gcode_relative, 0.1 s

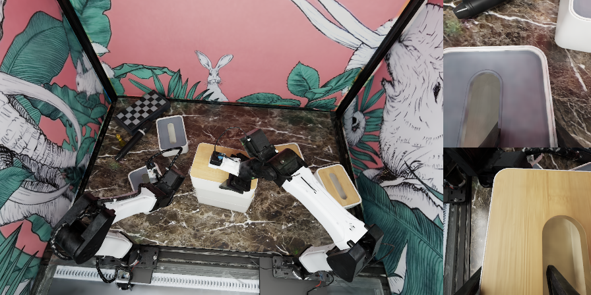R 221 -12 270, 7 64 -76, 99 -11 0, 60. L 279 253 47, 59 37 -71, 52 -85 0, 46. Camera -94 -4 988, 51 1 -86, 6 -100 3

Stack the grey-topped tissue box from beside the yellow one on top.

T1 G91 G1 X-0.2 Y-5.1 Z8.1 A0.0 B0.0 C0.0 S59.9
T2 G91 G1 X-1.9 Y0.4 Z14.1 A0.3 B0.3 C-1.7 S0.0
